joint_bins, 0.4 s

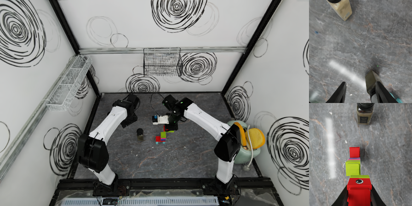R joints 40 110 105 -73 -12 -48, 288 -12 169, 1 30 -95, 100 -2 0, 31. L joints -19 95 84 -69 -14 -54, 332 234 161, 24 18 -95, 58 -81 -1, 49. Camera -125 65 894, 65 0 -76, -1 -100 0

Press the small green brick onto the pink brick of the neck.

131 132 130 129 128 127 0 128 128 128 128 128 128 136
